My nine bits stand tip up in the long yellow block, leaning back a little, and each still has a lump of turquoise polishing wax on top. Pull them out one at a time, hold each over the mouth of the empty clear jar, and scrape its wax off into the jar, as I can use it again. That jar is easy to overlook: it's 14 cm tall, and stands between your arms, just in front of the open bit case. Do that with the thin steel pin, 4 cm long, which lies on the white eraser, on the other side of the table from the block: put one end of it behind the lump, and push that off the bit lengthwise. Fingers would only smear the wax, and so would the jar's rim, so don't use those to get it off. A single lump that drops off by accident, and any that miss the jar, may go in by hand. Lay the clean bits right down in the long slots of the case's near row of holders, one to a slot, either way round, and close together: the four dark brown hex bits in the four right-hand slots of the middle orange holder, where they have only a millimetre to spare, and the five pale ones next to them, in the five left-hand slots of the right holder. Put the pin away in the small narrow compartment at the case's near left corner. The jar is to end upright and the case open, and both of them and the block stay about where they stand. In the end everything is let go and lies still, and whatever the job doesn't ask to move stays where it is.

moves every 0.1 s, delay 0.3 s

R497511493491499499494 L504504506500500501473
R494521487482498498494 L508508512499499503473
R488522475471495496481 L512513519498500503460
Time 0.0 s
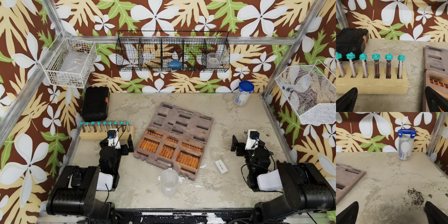C551 R593695368506521597600498494097 L441693370500521598600494501096

R482521467463493495484 L514509524500500504467
R479516464458491493474 L510502522502499504470
R479519460454491492482 L507498516503499503485
R481526455451491491474 L502493510504499502494
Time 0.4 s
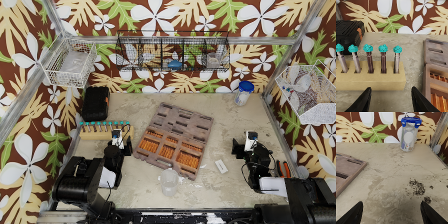C551 R590696364504534594600497497080 L444700372502527596600496500049

R483525450451492491483 L499492507504499502500
R484519449453492490474 L499493506504499502500
R484513451454492490482 L499493506503499501500
R484510452455492491482 L499494506503499501500
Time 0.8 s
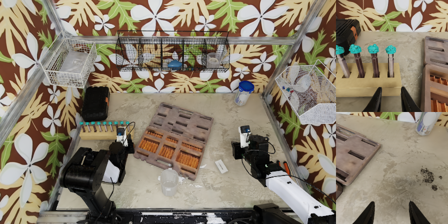C551 R581694358496563577599493511047 L447702375502528596600498499026

R484506453457493491491 L499493505503499501500
R483507457460493493495 L499495504
R481509462463493494500 L499497502
R485520466468494495500
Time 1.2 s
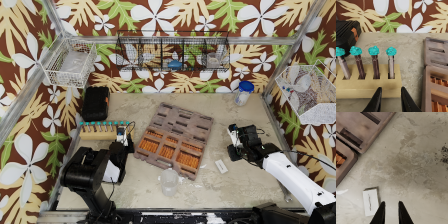C551 R574695348496589545596492525020 L447701376501527596600498499026

R487527468471495495500
R493530475480498497500
R495527485488499499500
R498519491494501500500
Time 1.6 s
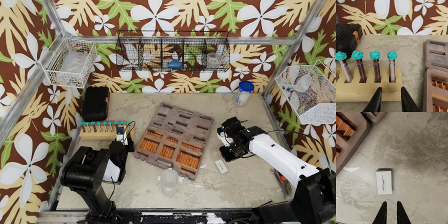C551 R567699341500599512593496536017 L446700377500525597600499500026

R499515491496501500500
R499510492496501500500
R499506493497501500500
R499504493497501500500
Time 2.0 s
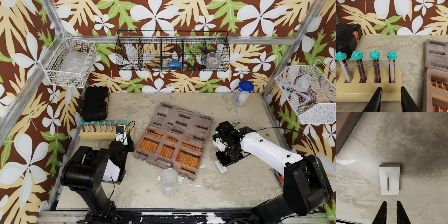C551 R566707337502600501593498538017 L446700377500525597600499500026

R500503493496500500500
R500503492496500500500
R500503492496500500500
R500502492496500499500
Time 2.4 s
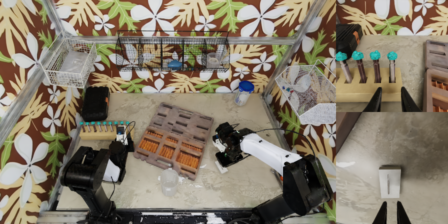C551 R566708337501600501593498537017 L446700377500525597600499500026

R501502494497500499500
R501501495
R501500497
R501500498
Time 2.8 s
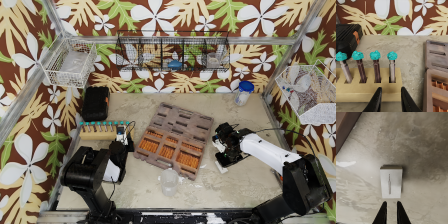C551 R566709337501600500593499538017 L446700377500525597600499500026

hold
hold
hold
hold
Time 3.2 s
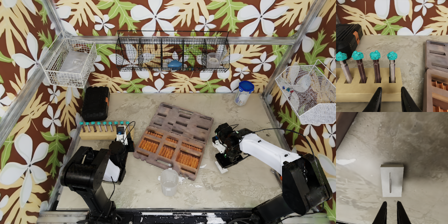C551 R566709336501600499593499538017 L446700377500525597600499500026

R499505503 L501502507
R497509505502500501500 L502503514
R496514505 L502504521
R495516506 L501504522
R495513506502500501500 L500505520
R496511505501500501500 L500506518
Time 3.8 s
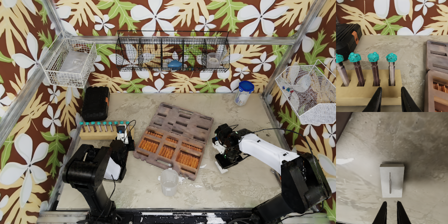C551 R566711335502600498593499537017 L447701380500525597600499500026

R497506505 L500505514
R497503505 L498505511
R498501505 L498503506
R498500504 L497503502
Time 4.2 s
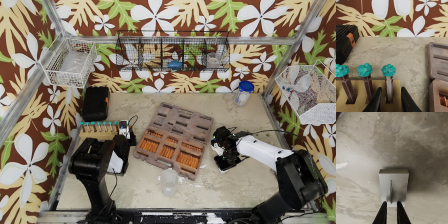C551 R565715335502600497593499537017 L448702387500525597600499500026

R498500504 L498503500
R498500504 L498503500
R498500503 L498503500
R499500503 L498503500
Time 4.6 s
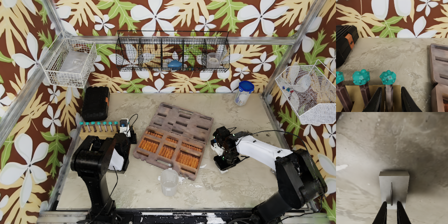C551 R565715335502600497593499537017 L448702389500524597600499500026

R499500502 L499502500
L500502499
hold
hold
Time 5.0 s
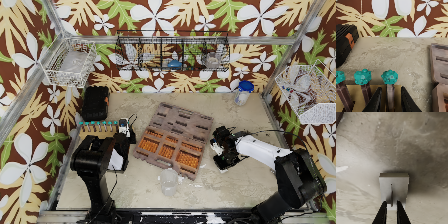C551 R565715336501600498593500537017 L447703389500524597600499501026

hold
hold
hold
hold
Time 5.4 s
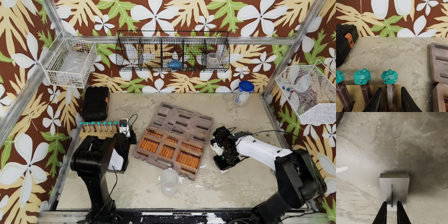C551 R565715336501600498593500537017 L447703389500525597600499500026

R499502502
R499505504501500500500
R499507503
R500507502
R501505500
R501505500
R501505500
R500505500
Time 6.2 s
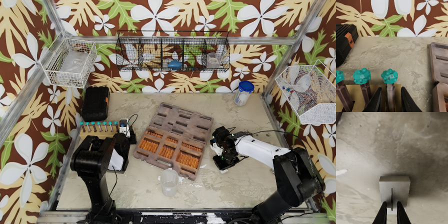C551 R565716336501600498593500537017 L447703389500525597600499500026

R501505500500500500483
R501505500500500500483
R501505499500500499495
R502505499
R502505499
R501505499
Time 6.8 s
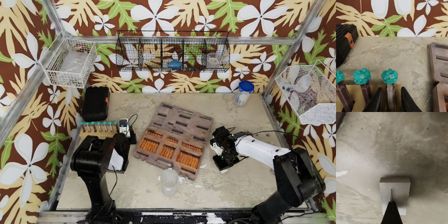C551 R564716337501600498593500537002 L447703389500525597600499500026

R502505499
R502505499
R502505499
R501505499
R501505499
R502505499
R502505499
R502505499
R502505499
R502505499
R501505499
R502505499
R502505499
R502501497499500499499
R503496496498500498499
R504486494497500498499
R504475494497500498499
R503463496
R501454500
R501454501502500500499
R501459499
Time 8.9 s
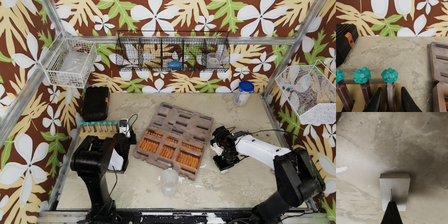C551 R565715336502600496593500537002 L447703389500525597600499500026

R502469496501500500499
R502476497
R502481497
R501483499
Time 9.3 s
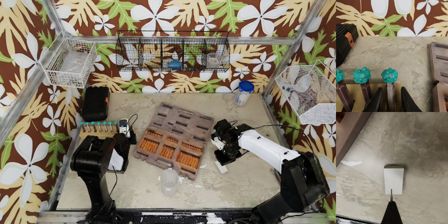C551 R564705338501600498593500537002 L447703389500525597600499500026

R501485500
R500485501
R500485501503500501499
R500485502503500501499
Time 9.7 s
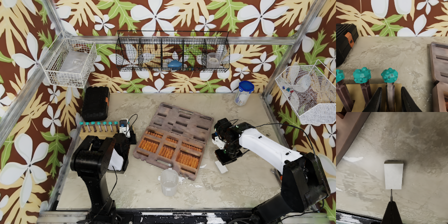C551 R565703337502600496593500537002 L447703389500525597600499500026

R500487501
R500492500
R501498499
hold
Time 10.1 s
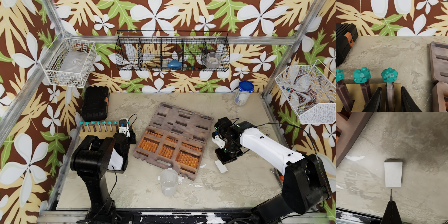C551 R564700337501600498593500537002 L447703389500525597600499500026

hold
hold
hold
R499492500 L500500500500500500473
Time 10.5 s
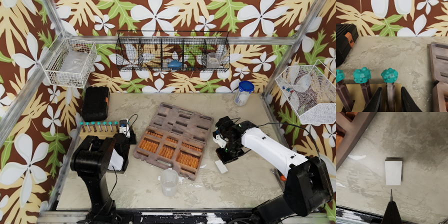C551 R565699337501600498593500537002 L447703389500525597600499500026

R498482500501499501499 L500500500500500500473
R485467491507494508499 L501496501499501500490
R473457481512488514499 L500492502497501500490
R461455472518483521499 L500484503497501500490
R454461471522480524499 L501476506497500500490
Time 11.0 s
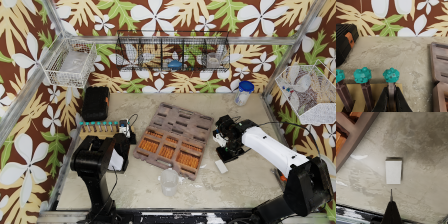C551 R564696337500600500593500538002 L447703389500525597600499500010

R453473470521479524499 L502466510497501500490
R450478473522479525499 L502457513497501500490
R448477476523480526499 L510456500489505496490
R446473478524480528499 L517462484480510493490
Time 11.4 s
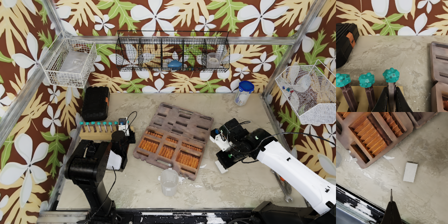C551 R553681328480596519584507554002 L447699389500529596600500500010

R445468480525481529499 L527479458471516489490
R444465481526482530499 L533495440464521486490
R441466481526483530499 L537511428458523485490
R439467482525485530499 L538516423456524484490
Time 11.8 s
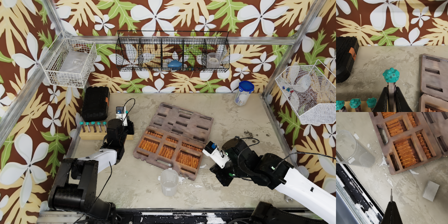C551 R540674316452582531565510576002 L449680389506532594600497495010

R439477489519490524499 L539512421456524483490
R440484494515494519499 L538505420458524483490
R448491502510499514499 L538499419459524483490
R455500504506501509499 L537495419460524482490
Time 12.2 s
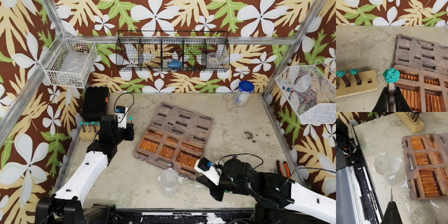C551 R523669305426560530542505591002 L458676370530557576595480477010

R469500506504503507499 L537492418461524482490
R478494506503503508499 L538490418462525482490
R485491506503503508499 L538489420462524482490
R490491505502502507499 L539487422462524482490
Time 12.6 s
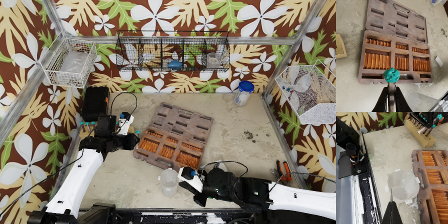C551 R509671303421554529535501594002 L468675350553573543585457470010

R492492504502502506499 L539487424464522483490
R493493504501502505499 L540486427467521484490
R493494504501502505499 L541489437473515486490
R493494504501502505499 L542495447477509489490
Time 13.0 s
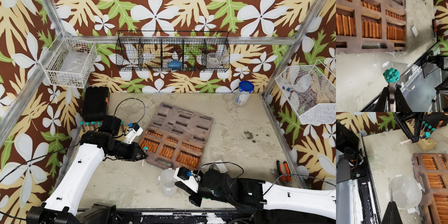C551 R506671303420552531536500593002 L478674329568573504571436471010

R494494503501501505499 L537500458483504493490
R496496502501501504499 L533499468489501495490
R498499501 L524497480493499496490
L517498486494499497490
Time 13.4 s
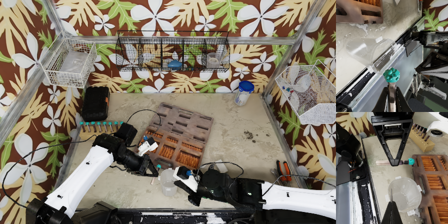C551 R505670304420550532537500593002 L490674310573564476559423475010

R501503500 L510498493494499498490
R501502499 L506498496495499499490
R501502499 L503498496495500500490
L502499495496500500490
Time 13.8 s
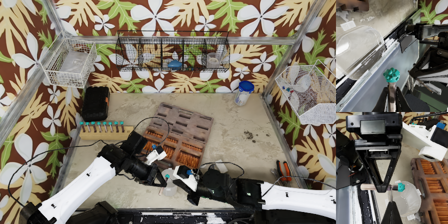C551 R504669304418547533538501593002 L497675303574561472556420476010

L502499495496501500490
L502499495496501500490
L501499496496501500490
L501499496497501500490
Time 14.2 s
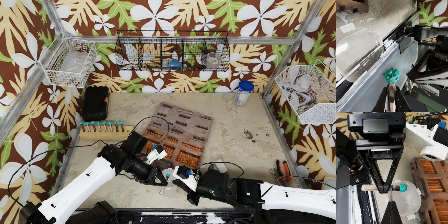C551 R504669304418547533538501593002 L498674303575560472556420478010

L500499497
L500499497
L500499498
hold
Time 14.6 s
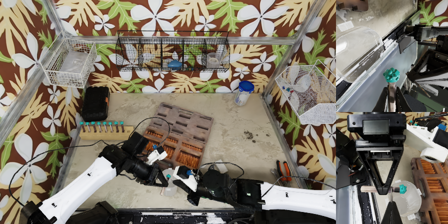C551 R504669304418548533538501593002 L498674302575560471556420479010

hold
hold
hold
R499505501499500498499
